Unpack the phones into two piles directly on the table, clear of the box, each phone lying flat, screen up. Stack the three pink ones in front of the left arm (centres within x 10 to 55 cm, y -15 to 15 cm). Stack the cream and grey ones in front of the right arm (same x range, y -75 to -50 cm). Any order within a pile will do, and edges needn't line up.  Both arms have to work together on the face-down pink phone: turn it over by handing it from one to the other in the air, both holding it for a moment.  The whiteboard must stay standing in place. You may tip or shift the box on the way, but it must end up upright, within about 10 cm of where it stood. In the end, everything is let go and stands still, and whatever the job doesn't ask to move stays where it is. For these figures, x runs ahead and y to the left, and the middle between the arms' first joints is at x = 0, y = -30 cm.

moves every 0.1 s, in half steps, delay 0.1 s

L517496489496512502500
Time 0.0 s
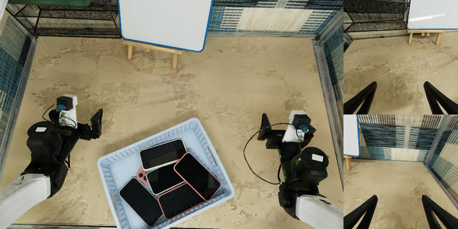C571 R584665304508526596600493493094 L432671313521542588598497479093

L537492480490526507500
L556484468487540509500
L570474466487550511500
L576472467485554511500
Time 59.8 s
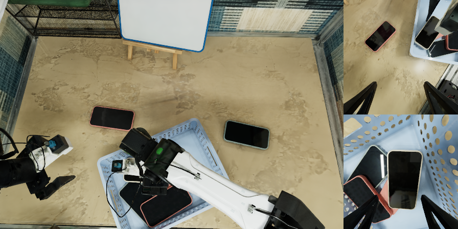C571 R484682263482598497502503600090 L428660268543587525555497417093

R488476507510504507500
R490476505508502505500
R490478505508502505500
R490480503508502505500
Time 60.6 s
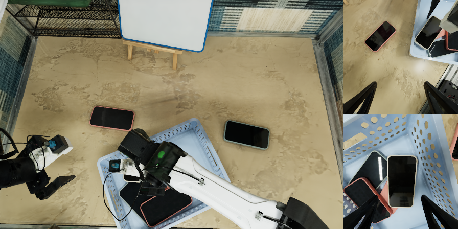C571 R482678264478598502503499600090 L428660268543587525555497417093

R500504500
R500504500
R500504500
R500504500
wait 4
R496524500
R492542502500502502500
R494558502
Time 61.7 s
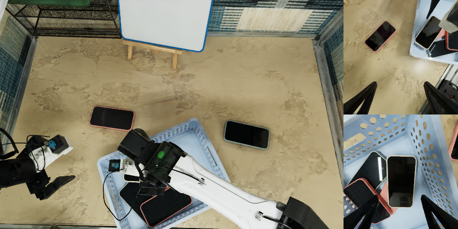C571 R482678265478598503503498600090 L428660268543587525555497417093

R496570500
R494562502
R494550502
R494530504
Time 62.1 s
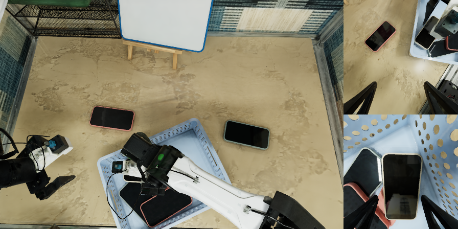C571 R482686264478598503504498600090 L428660268543587525555497417093

R496520504
R498516504
R500516502
R502518502
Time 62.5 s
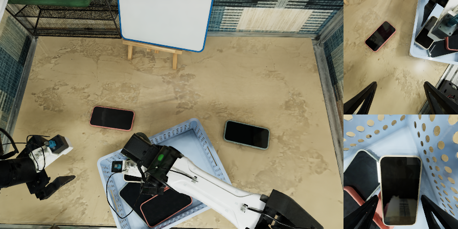C571 R481687265477597504504497600090 L428660268543587525555497417093

R504518502
R504516502
R502512502
R502508500498500498474
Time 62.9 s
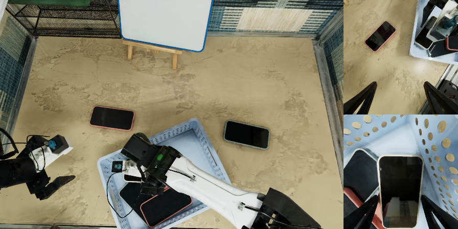C571 R481689265477597503504498600090 L428660268543587525555497417093

R500504500498500500474
R502504500500500498485
R500504500500500498490
R500504500500500498490
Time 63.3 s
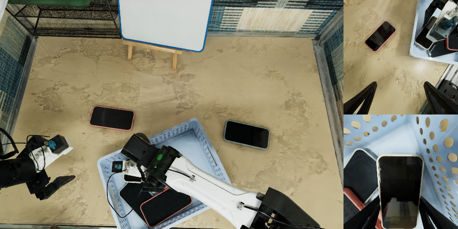C571 R481689265477597503504498600075 L428660268543587525555497417093

R502504502500500498490
R502484502
R502466500
R500426500
R500388500
R496396504
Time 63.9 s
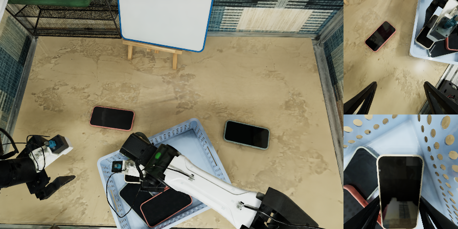C571 R481687265481598501504500600075 L428660268543587525555497417093

R498420502504500506490
R506444498504500506490
R506450498504500506490
R500450502507500510490
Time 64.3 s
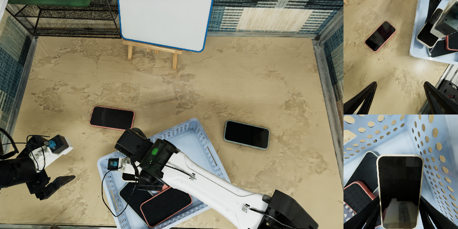C571 R481682265482598500504501600075 L428660268543587525555497417093

R496452504507502510490
R494460504507502510490
R496480504502500506490
R496496502
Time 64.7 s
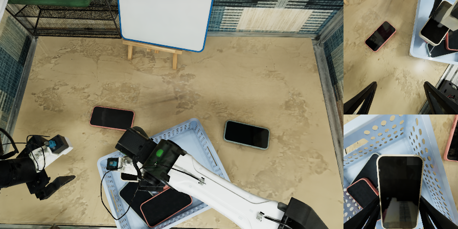C571 R481675265478598503504498600075 L428660268543587525555497417093

R498504502
R496504500
R496504500
R494504500
R496504500
R496506500
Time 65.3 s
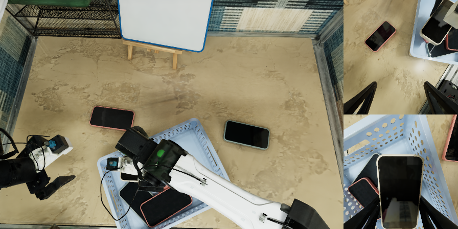C571 R481674265478597503504498600075 L428660268543587525555497417093

R498508498
R498508498
R498508498
R520500505500502498490 L512500495
R541492513 L521500491498502502500
R567482520500504498490 L545500481498502504492
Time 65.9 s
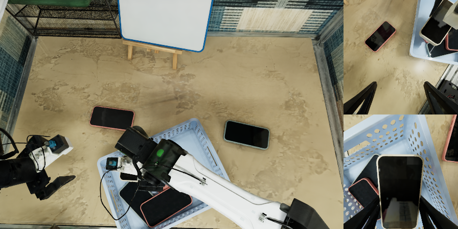C571 R481675265478597502504498600075 L428660268543587525555497417093

R588470523500506498490 L560506472496502506492
R595454520 L566508468494498506495
R567456508 L539508480494492506500
R564462502502498502490 L539510484495488508492
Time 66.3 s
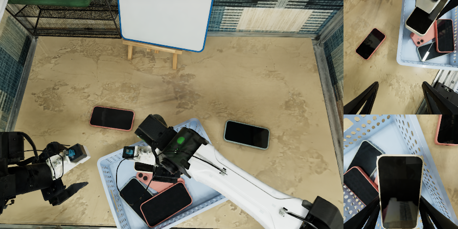C571 R491673270480598503509499600075 L438659264543587522549498413086

R572470502500498500490 L549512483493488510492
R586472505498500500490 L568512474495492510500
R572474504 L545508485497488508500
R572474505500500500490 L540508492499484508492
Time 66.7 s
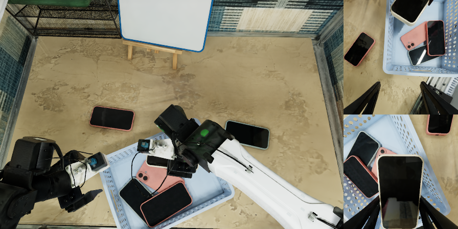C571 R503668275478598504512499599075 L450660258541590517544497410078

R574478501 L546508493499484510492
R586478503498498498490 L567508484499490510500
R574482499 L548506493499486508500
R574484499498498498490 L548504501500482508492
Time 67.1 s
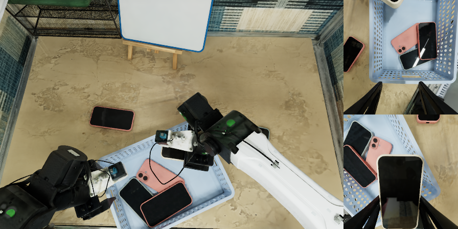C571 R512666278478597505514498599075 L458661253538592514543496410071

R576488497498498500490 L556498503504482508492
R586490499 L578494495504490508500
R572490496498500498490 L561488506508488503500
R568490496 L563486510508486501493
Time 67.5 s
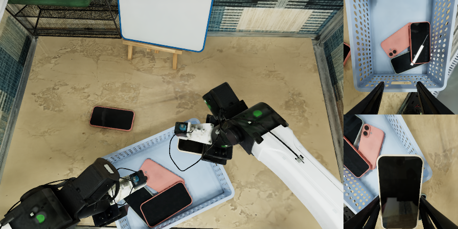C571 R525664283478597506518498598075 L469663247531595509542495409064

R570494494498496500490 L568488504508486501493
R582496497496498500490 L586488493506492504500
R570496496 L568490500506492502500
R566500494 L566490502506490502492
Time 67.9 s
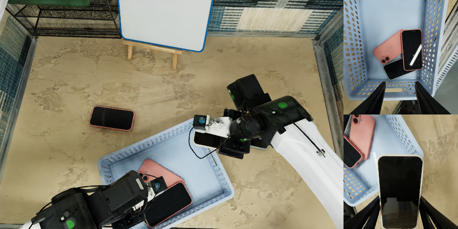C571 R537663286479598506521498598075 L479663243527596508542496409057

R564504492498494500490 L570490498506490502492
R576508495496496500490 L586492491504494504495
R564508492 L566494494504494502500
R556522491496496500490 L564494496504492502492
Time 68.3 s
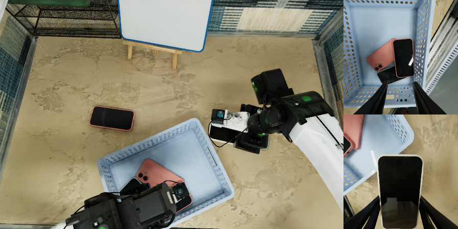C571 R546664289479598507522498597075 L488663240525597507541496409049

R550540491494496500490 L567496490504492504492
R558554494494498502490 L585496483504496506500
R548548495494498500490 L565500488504496506500
R536556498496496500490 L558506490502496506493
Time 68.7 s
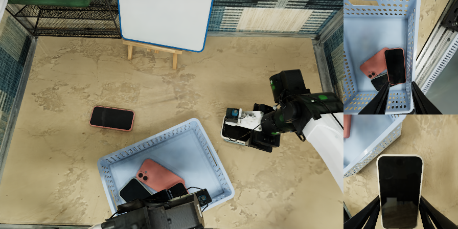C571 R557668291480598507525498597075 L501663236523597506541496409042

R524564497496494502490 L557512488502496508493
R526576494496496502490 L575518481502498508500
R522562493 L557516486504498506500
R516552493 L530538498504496506500
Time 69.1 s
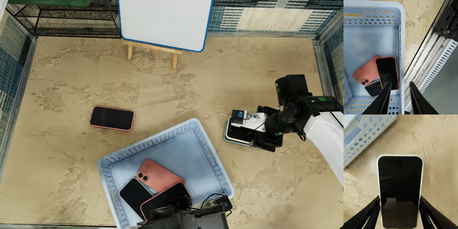C571 R562675292480598507525498597075 L510664233520598504540495408035

R508540496 L510550507506494504500
R507542492 L509560511506494502500
R507542488 L507566510506496502500
R507538484494498502490 L509560509506496502500
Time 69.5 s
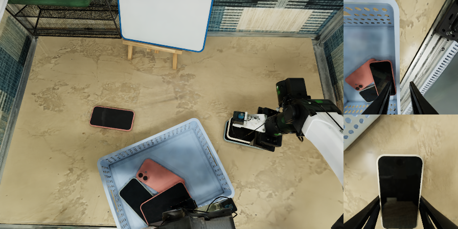C571 R564682294480598508525497597075 L513671231518598503540496409035

R503528484494498502490 L511540511506496500500
R501528482494498502490 L511526511508496498500
R499530480494498502490 L507518512506496500500
R499534478492498502490 L503516510506496502500
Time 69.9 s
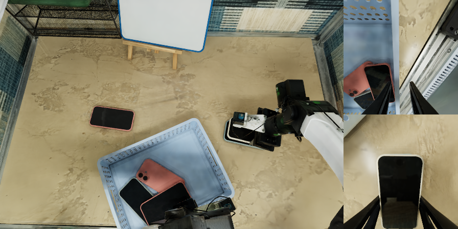C571 R565685294480598509524497597075 L514675231518598503541496409035

R499534476492500502490 L503514510506498502500
R499526478492500502490 L501514510506498502500
R499526478492500502490 L500512508506498502500
R499526478492500502490 L498510506
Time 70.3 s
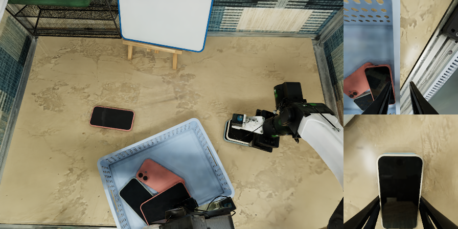C571 R565688294480598508524497597075 L515676232519598505541497409035

R499526478492500502490 L498506504
R498522474492500502509
R499518476492500502500
R499516476492500502520
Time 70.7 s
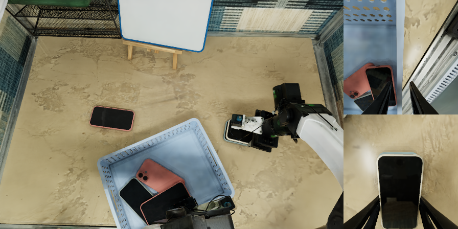C571 R565690295480598509524496597075 L515677233518598507542499409035

R499514476492500502519
R498516474492500502511
R501514476492500500500
R501508482494498500500
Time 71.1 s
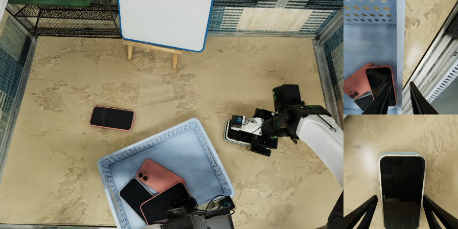C571 R565691293479597507524498597093 L515677233518598507542499409035

R500502492
R500502494
R500502494
R500502494
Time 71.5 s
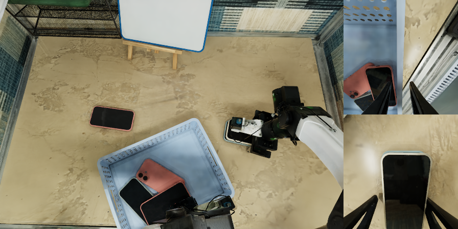C571 R565691292479597507524499597093 L515677233518598507542499409035

R500502494
R500502494
R500502494
R500502494
R500502496
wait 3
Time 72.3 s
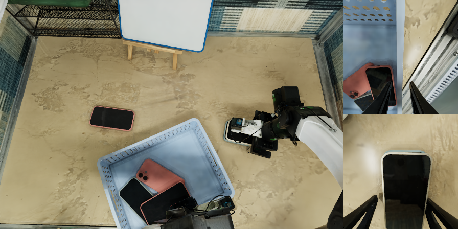C571 R565691292479598506524499597093 L515677233518598507542499409035

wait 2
R500476500 L493520488
R500450500 L487540481
R500422498 L489550481
R498396500 L499542490
